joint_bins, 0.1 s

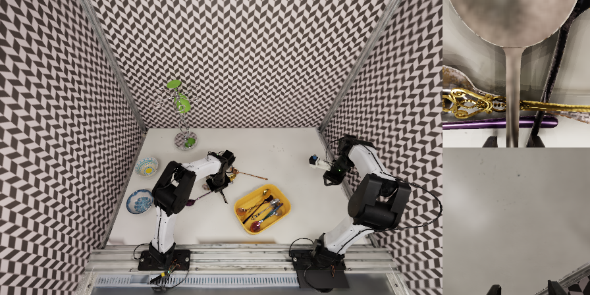R joints -20 98 79 -70 0 -70, 294 -409 116, 0 0 -100, 77 -64 1, 34. L joints -36 116 80 -53 0 -65, 303 91 19, 0 -1 -100, 49 -87 0, 22. Camera -120 73 871, 63 0 -78, 0 -100 -1

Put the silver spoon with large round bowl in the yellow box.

128 128 128 128 128 128 94 128 128 128 128 128 128 30
